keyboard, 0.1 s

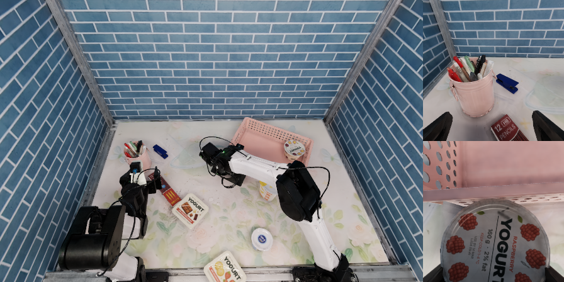R 93 823 509, 24 88 42, 87 0 -50, 87. L -255 752 473, -12 18 98, 99 3 11, 92. Camera 874, 1 77 64, 100 -1 0

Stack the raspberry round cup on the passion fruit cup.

R> r21 s2 x15
